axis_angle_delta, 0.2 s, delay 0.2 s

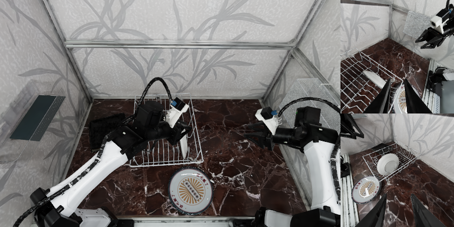R 283 -250 296, 49 72 -49, 82 -57 -1, 47. L 277 -1 334, 43 -80 -43, -81 -55 20, 28. Camera -117 65 882, 64 -1 -77, 0 -100 1

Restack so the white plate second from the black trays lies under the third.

right gripper: 4.7
left position: -6.1 -2.3 1.1; rotation: 0.66 -0.70 -0.26 12.4; gripper: 2.7
